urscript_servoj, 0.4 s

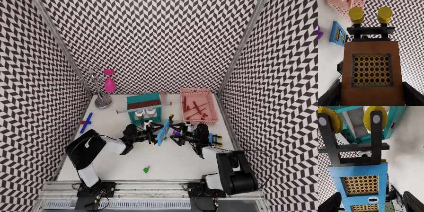R joints 7 78 19 44 -59 89, 279 -122 152, 38 91 -14, -26 -4 -97, 90. L joints -42 103 37 64 35 -100, 271 -63 167, 24 -97 -2, 21 3 98, 86. Camera -119 -55 878, 64 1 -77, 0 -100 -1
servoj([0.1308, 1.3689, 0.3399, 0.7658, -1.0336, 1.5561]) # right
rq_move(11) # right
servoj([-0.7291, 1.7946, 0.6487, 1.1106, 0.6050, -1.7474]) # left
rq_move(21) # left

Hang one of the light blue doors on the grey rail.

servoj([0.1659, 1.4062, 0.3843, 0.8298, -0.9893, 1.5878]) # right
rq_move(8) # right
rq_move(133) # left
